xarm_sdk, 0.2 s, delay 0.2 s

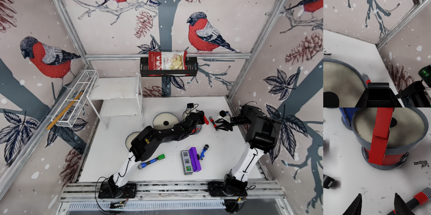R 370 -330 108, 19 75 -63, 97 -26 -1, 44. L 414 -211 181, 76 -62 -21, -37 -67 65, 25. Camera -124 59 879, 65 -1 -76, -1 -100 0
right.set_servo_cartesian([370.2, -329.8, 108.3, -178.8, -51.0, 74.2])
right.set_gripper_position(398)
left.set_servo_cartesian([413.7, -210.6, 181.0, 107.9, -47.2, 37.2])
left.set_gripper_position(228)

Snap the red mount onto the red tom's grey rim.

right.set_servo_cartesian([370.9, -330.4, 108.6, -179.7, -50.4, 75.1])
right.set_gripper_position(400)
left.set_servo_cartesian([414.4, -206.6, 173.6, 107.8, -47.2, 37.2])
left.set_gripper_position(0)
